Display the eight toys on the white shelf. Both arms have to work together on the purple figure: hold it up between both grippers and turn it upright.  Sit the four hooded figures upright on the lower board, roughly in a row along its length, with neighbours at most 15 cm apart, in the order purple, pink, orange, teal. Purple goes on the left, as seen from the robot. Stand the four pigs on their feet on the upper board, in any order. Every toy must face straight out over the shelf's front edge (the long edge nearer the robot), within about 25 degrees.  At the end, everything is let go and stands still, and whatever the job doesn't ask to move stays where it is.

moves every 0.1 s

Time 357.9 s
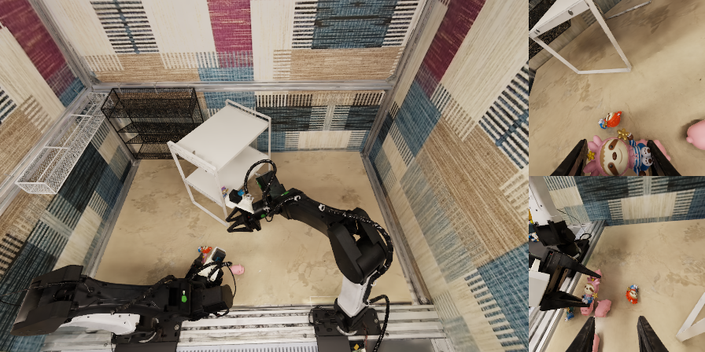C551 R471679340413538471478523595040 L456698321503548588584547472052

R510521461483496481500 L526483495505516506500
R510516466485496483500 L524483496505514504500
R508512471488497486500 L523483497504512502500
R507509471489496487500 L524483496504511501500
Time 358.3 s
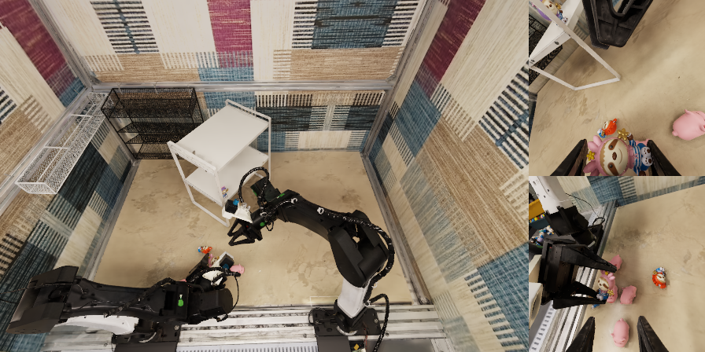C551 R472682330420547463479537590040 L460696319511546588574556461052

R505507475491497490500 L521485497503509499500
R503507479492498491500 L520486498503508498500
R501508482493498493500 L519485499502506496500
R500509483493499493500 L519486498502506495500
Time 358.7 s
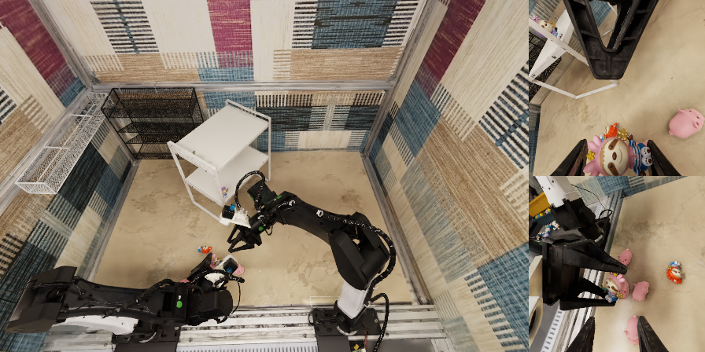C551 R472683326424550459479541589040 L462694318514546588567561458052

R500509484493499494500 L518487498501505495500
R500510484493499493500 L519486497501505494500
R501510484493499494500 L518486497501505494500
R501511484493499494500 L519486497501505493500
